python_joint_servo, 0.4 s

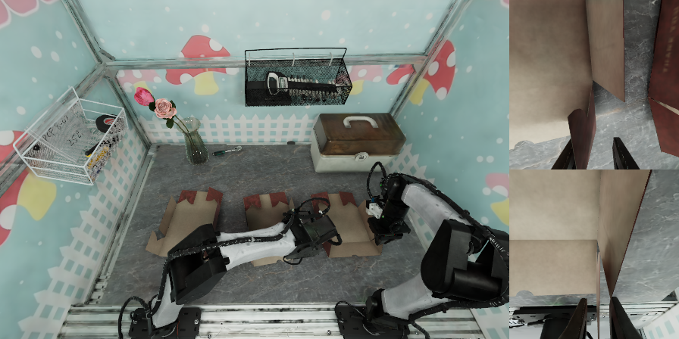R joints -14 93 63 -73 7 -18, 212 -380 78, -25 -7 -97, 8 -100 6, 20. L joints -68 119 91 -45 -8 -71, 197 -116 58, 23 -21 -95, 7 -97 23, 31. Camera -52 41 797, 62 0 -78, -1 -100 0
right.servo_j([-0.239, 1.622, 1.104, -1.270, 0.128, -0.313])
right.gripper.move(0.020)
left.servo_j([-1.185, 2.079, 1.591, -0.787, -0.135, -1.245])
left.gripper.move(0.031)

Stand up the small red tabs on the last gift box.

right.servo_j([-0.258, 1.542, 1.104, -1.349, 0.133, -0.333])
left.servo_j([-1.204, 2.215, 1.783, -1.016, -0.184, -1.275])
left.gripper.move(0.017)
